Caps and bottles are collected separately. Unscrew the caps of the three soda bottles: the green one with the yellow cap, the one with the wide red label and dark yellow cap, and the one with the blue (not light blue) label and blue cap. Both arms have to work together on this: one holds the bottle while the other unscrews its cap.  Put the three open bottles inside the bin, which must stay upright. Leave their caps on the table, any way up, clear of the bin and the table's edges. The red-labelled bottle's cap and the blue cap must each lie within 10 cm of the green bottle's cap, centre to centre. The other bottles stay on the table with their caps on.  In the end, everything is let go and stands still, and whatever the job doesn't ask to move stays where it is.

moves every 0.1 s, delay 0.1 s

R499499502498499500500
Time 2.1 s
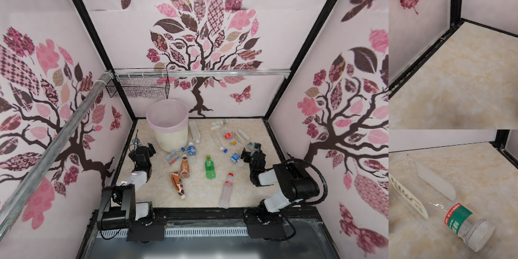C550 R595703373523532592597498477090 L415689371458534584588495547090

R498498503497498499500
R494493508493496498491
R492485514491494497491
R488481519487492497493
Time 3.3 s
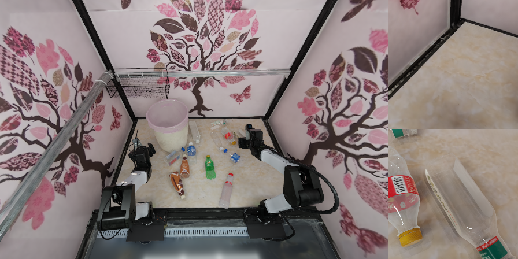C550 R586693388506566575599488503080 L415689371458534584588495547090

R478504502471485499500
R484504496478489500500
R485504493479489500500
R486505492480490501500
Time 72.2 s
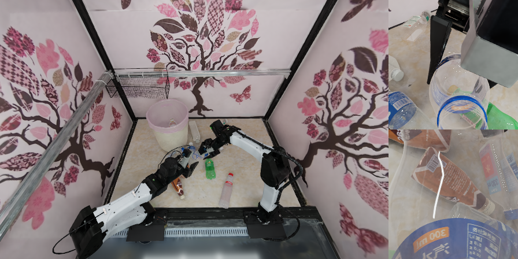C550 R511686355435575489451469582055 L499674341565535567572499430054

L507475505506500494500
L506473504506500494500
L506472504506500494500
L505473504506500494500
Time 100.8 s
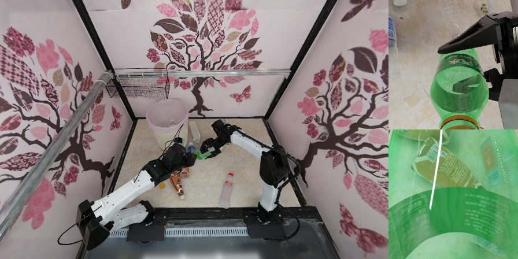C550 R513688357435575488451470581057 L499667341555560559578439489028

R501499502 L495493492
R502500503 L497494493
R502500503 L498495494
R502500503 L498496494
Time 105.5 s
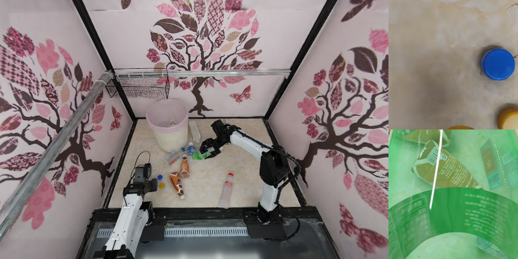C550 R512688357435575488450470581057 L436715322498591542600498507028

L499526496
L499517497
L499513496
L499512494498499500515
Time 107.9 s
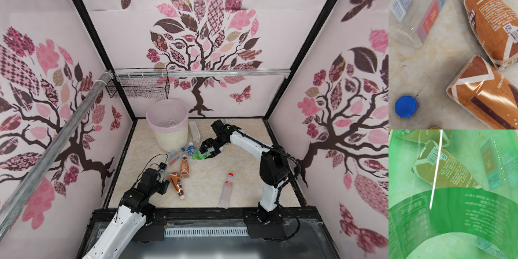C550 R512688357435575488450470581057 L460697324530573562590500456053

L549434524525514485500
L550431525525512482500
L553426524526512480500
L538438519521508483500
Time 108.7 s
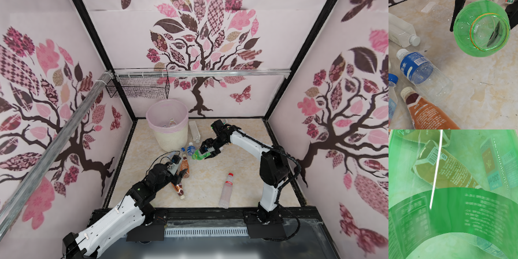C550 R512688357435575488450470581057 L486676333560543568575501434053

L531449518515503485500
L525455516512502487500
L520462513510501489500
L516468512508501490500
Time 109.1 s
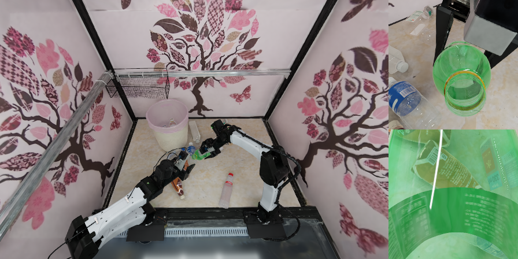C550 R512688357435575488450470581057 L495673338564537567572500431053

L514469510508501491500
L512470509507501491500
L511472508506500493500
L510474507506500493500
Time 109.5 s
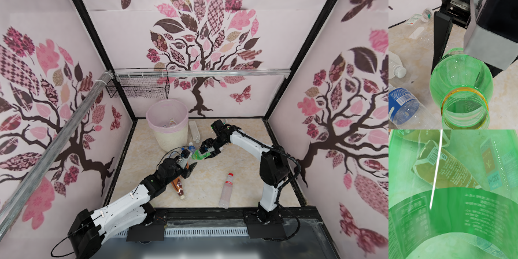C550 R512688357435575488450470581057 L498674340565536567572500431053

L509476507505500494500
L508476505505501494500
L507475504505500494500
L506473504506500493500
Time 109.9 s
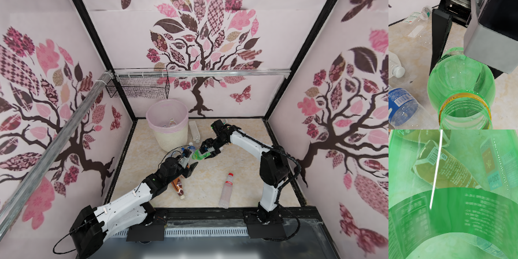C550 R512688357435575488450470581057 L499675341564537567572500431053

L506472504506500493500
L506472503506501493500
L506473503505501493500
L505476503505501494500
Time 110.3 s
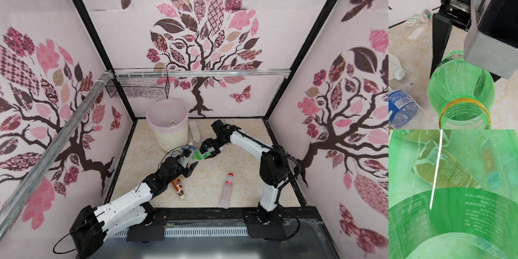C550 R512688357435575488450470581057 L499673341565535567572500431053

L503483502504500496500
L502492500
L501498499
hold
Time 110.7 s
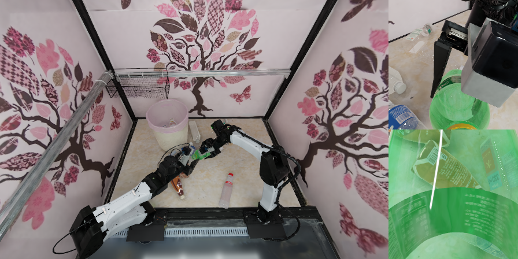C550 R512688357435575488450470581057 L500668342566530569572500430053

hold
hold
L498502500500500500493
L497504500499500500493
L497504500499499500462
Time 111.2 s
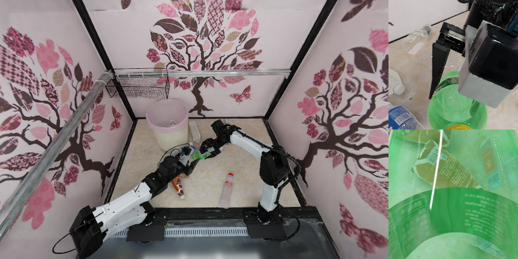C550 R512688357435575488450470581057 L501668342567529568572500430049

L498505500499499501466
L498506500499500501481
L498506501499500501491
L498506500499500501491
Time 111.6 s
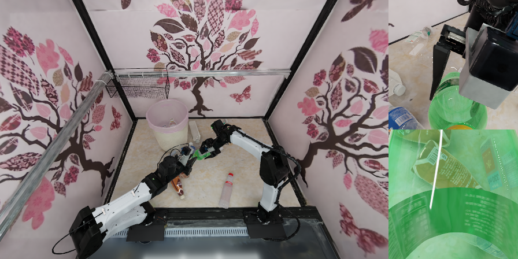C550 R512688357435575488450470581057 L500667342567529569572499430022

L499506500499500501491
L499506500
L499506500
R500500500500500500524 L499506500
R500500500500500500524 L499506500
R500500500500500500517 L499505500
L500503500
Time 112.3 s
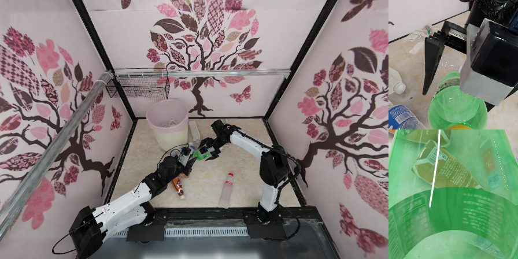C550 R512688357435575488450470581080 L500668342567529569572500431022

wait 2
R504495501500502500500
R509490502
R520480500500505500500 L497496496
R530474497500507500500 L494493493
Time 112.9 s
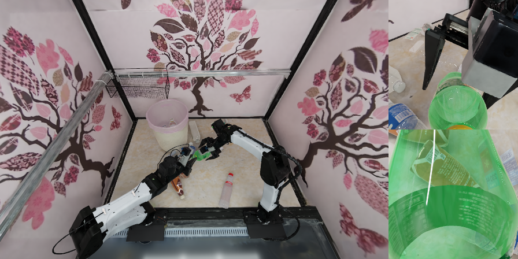C550 R513686357434575490452469582080 L500669342567530568572499430022

R527478494499506499500 L493492493
R530485485497506499500 L487484491499499501490
R532495477494506497500 L482477490498498502490
R527505478493505496500 L484478492498498502490
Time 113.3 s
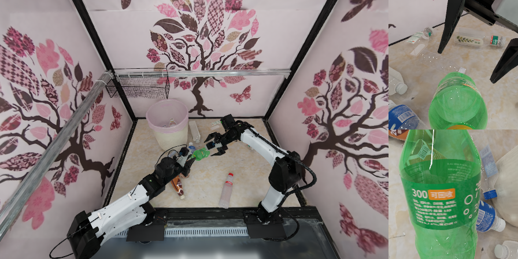C550 R521675357432573499458463583080 L498666340567528569572499431022

R521507481493504497500 L484467497499497501490
R514511483494502497500 L484467501497496502490
R513516483493502497500 L482464504496495503490
R511515487494501497500 L482461507497494503490
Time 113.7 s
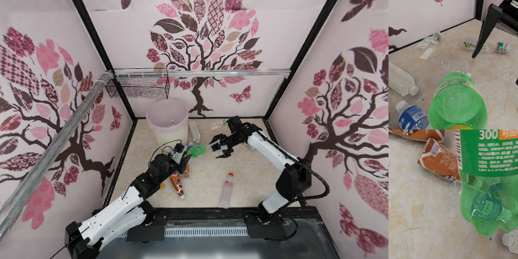C550 R527673353432573500461464585080 L493655340564527572575499434022

R507512491495501498500 L483463509496494503490
R505511493495501498500 L484466511495493503490
R504512493495500498500 L488476508495495503490
R504512494495500498500 L489477508495495503490
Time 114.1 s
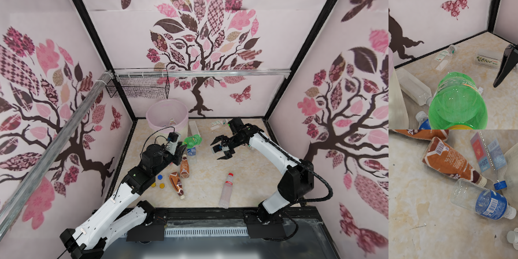C550 R528673352432574500462465585080 L488640345558526577580499440022

R504512494495500498500 L486475509495494503490
R503511494496500498500 L484465511496493502490
R501508496497500499500 L486468507498495501490
R500504498 L486472508497495502490
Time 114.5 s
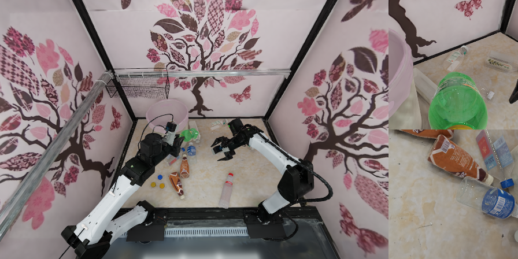C550 R529675350433575498462468587080 L484632350552530580584499446022

L484475510495494503490
L481469515495492503490
L485475509496494502490
L482480510495493502490
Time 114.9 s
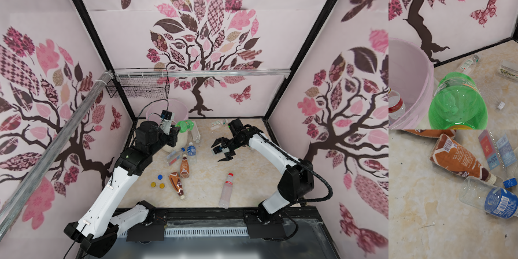C550 R529676350434575498462469587080 L480622356545531584588498453022

L478484513494492502490
L474480520493490503490
L481487512494493502490
L481493512494493502490
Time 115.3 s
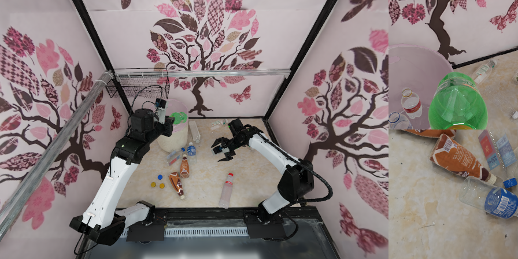C550 R529676350434575498462469587080 L473615364536534587592498462022

L476499515493492503490
L471497522493490503490
L478498517494492502490
L482502512494494502490
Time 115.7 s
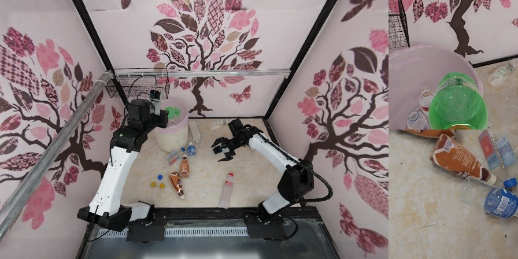C550 R529676350434575498462469587080 L465613372527539588596498472022

L484502507494495502490
L484500508495495502490
L486501507496495502490
L489502505496496502490
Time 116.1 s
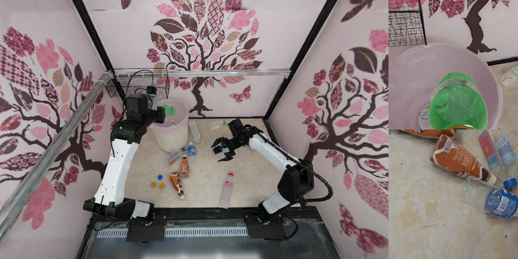C550 R529676350433575497462469587080 L460614377521543588597498478022

L490501503496497502490
L490499502497497502490
L491499501497497501490
L492501500497497501490
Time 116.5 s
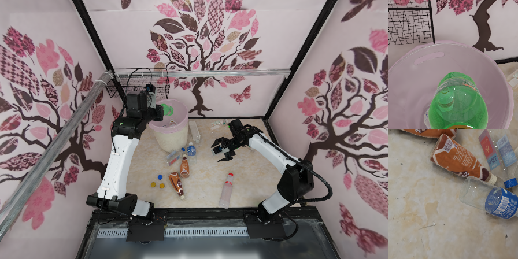C550 R529676350434575497462469587080 L458615380518545587598498481022

L492500501498497502490
L493500500498498502490
L494499499
L496498497
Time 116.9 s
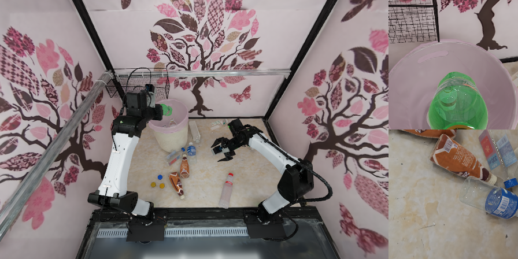C550 R529676350434575497462469587080 L456616381517546587598498482022

L497497496
L498497496
L498497496
L498498496
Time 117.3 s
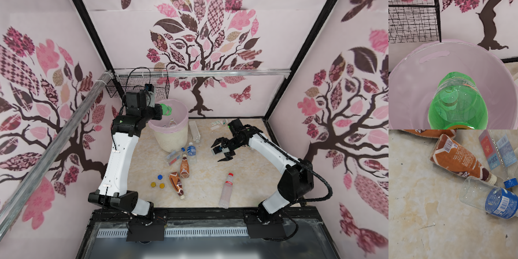C550 R529676350434575497462469587080 L456615381516546587598498483022

L498501497
L499501499
hold
hold
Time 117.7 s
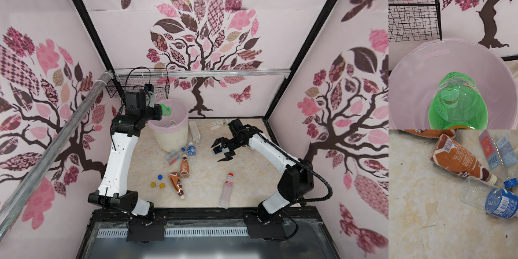C550 R529676350434575497462469587080 L456615380516547587598499483022

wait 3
L502510502496501499490
L504521505492501498490
L506534510487502498490
L507543513483502498490
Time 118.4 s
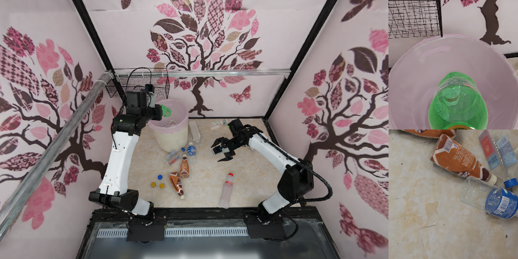C550 R529676350434575497462469587080 L456618382515551585599499483022

L508547514482502497490
L506533508487501497490
L505531506487501496490
L505531507487501495490
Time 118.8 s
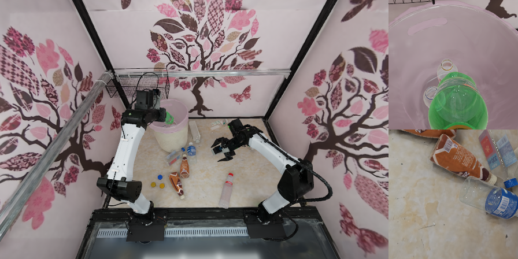C550 R529676350434575497462469587080 L457631387516564575598497482022

L506539511484501495490
L505534508486500496490
L506536507484500495490
L507535506484500495490
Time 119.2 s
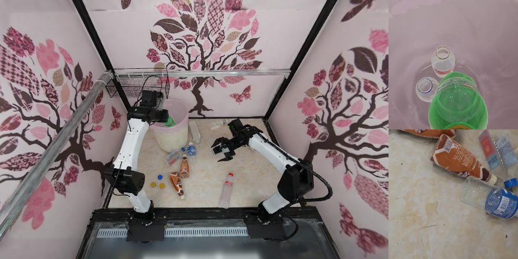C550 R529676350434575497462469587080 L458642391517573566598494482022

L508538509483499494490
L509546510480499494490
L509549510478498493490
L509544508479498493490
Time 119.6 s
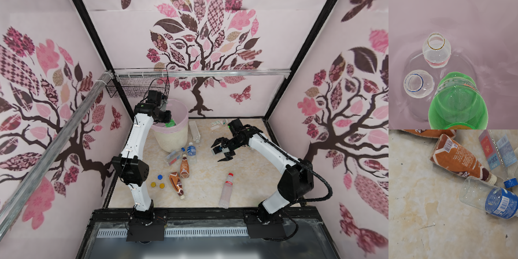C550 R529676350434575497462469587080 L461653396519581555598489483022

L507543507481497494490
L504542507483497496490
L503539506484497497490
L502539507488498501490
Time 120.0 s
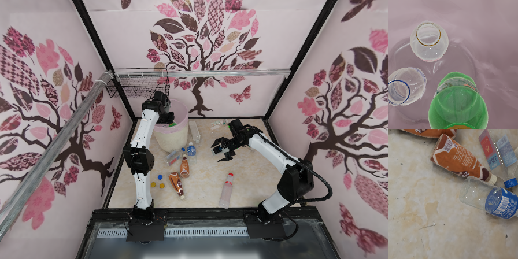C550 R529676350434575497462469587080 L463665402520588543598484486022

L502537505490499503490
L501534502492499505490
L501526502494500505490
L502523502496500506490
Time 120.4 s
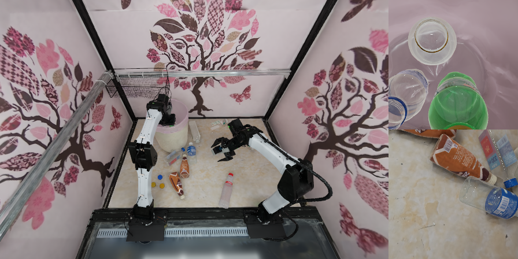C550 R529676350434575497462469587080 L462675406517592536598486488022

L505520502497502506490
L505518502498502506490
L505519501497502506490
L503520501496502506490
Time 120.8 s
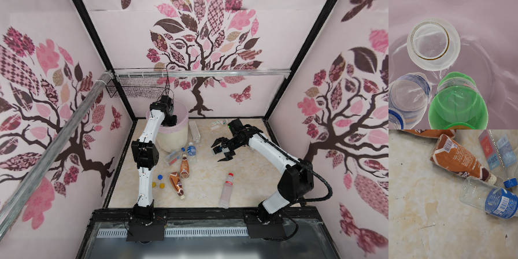C550 R529676350433575497462469587080 L463679407512593536599492487022

L502518499496501504490
L503516497496501502490
L504513494496501501490
L505514493495501500490
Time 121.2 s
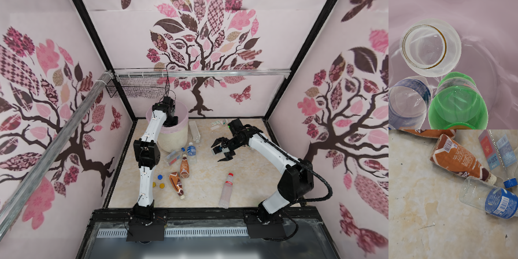C550 R529676350433575497462469587080 L464682408510593535599494486022

L505514492495501500490
L504513492495501500490
L503513492495500501490
L503511492495500501490
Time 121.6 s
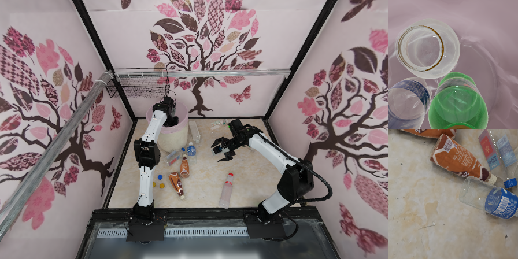C550 R529676350433575497462469587080 L464683409510593535599494486022

L503511492495500501490
L503511492495500500490
L502510492495500500490
L500509493496500500490
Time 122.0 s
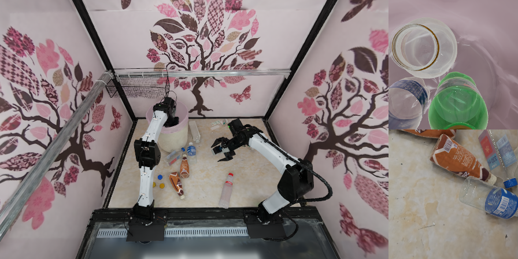C550 R529676350433575497462469587080 L465683408510593534599495485022

L500508494496500500490
L500507494496500500490
L500507494496500500490
L500507494496500500490
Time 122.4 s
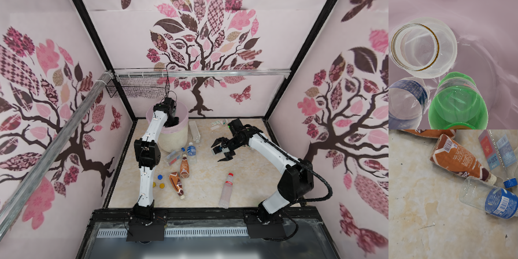C550 R529676350433575497462469587080 L465683408510593534599495485022

L500507494496500500519
L500507494496500500519
L500506495497500500514
L500502499
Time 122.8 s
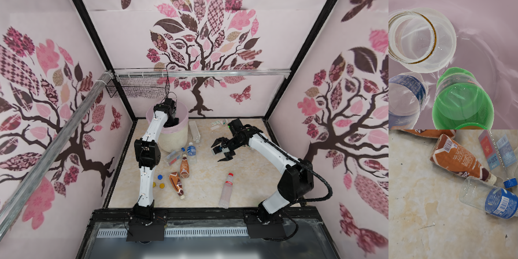C550 R529676350433575497462469587080 L465685406510595531599494485040

L500498503
L500491507504500500500
L500490507505500499500
L501490507505500499500
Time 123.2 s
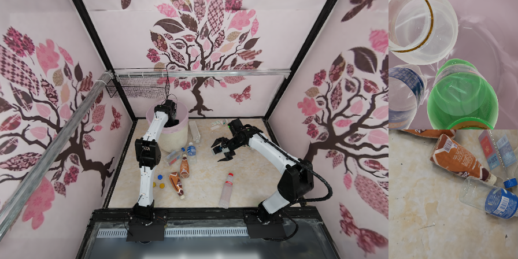C550 R529676350433575497462469587080 L465688405509596527599494486040

L500488505504500499500
L500485502504500499500
L498476505507499498500
L496469508510499498500
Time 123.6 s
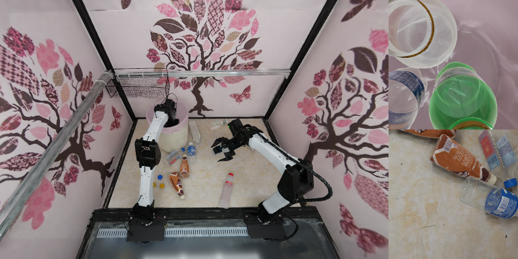C550 R529676350433575497462469587080 L465687406510595528599494485040

L492455509515498497500
L490441510521498496500
L485427503524497496500
L482422496526497496500
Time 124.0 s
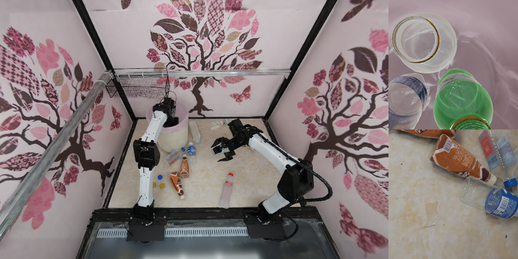C550 R529676350433575497462469587080 L464680407511593536599494486040

L485422487526498497500
L488426480524499498500
L492428475524500499500
L492428472525501500500
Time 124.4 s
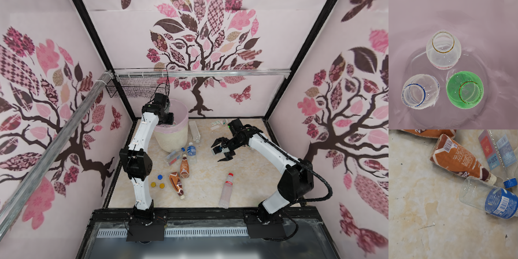C550 R529676350433575497462469587080 L460660401513583554599493486040

L492430467526501500500
L493429465526501500500
L494434468525501500500
L494440472523501500500
